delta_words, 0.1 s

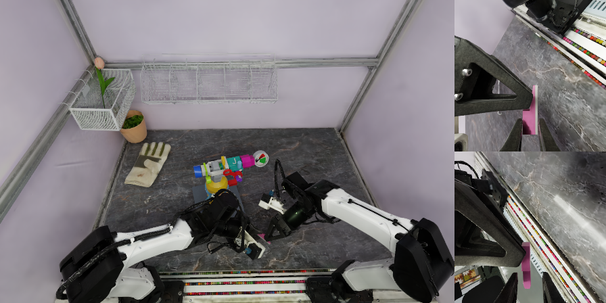R 139 733 246, -66 66 -36, 54 75 39, 28. L 100 733 255, 83 56 3, -43 67 -61, 15. Camera 878, 0 77 63, 100 0 0

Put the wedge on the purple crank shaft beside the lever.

R left 2 near 1 tipleft 1 close 1 L right 0 tipaway 0 close 15
